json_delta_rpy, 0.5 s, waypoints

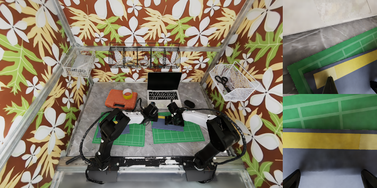R 278 -186 19, 19 -2 -98, -9 -100 1, 94. L 335 -53 20, 40 -50 -77, -34 -86 38, 0. Camera -115 68 878, 63 -1 -78, 0 -100 1

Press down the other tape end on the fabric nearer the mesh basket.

{"right": {"position": {"x": 2.9, "y": 2.1, "z": 15.9}, "rotation": {"roll": 0.0, "pitch": -1.0, "yaw": 0.5}}, "left": {"position": {"x": 2.4, "y": 1.6, "z": 24.7}, "rotation": {"roll": 0.1, "pitch": -0.9, "yaw": 0.5}}}
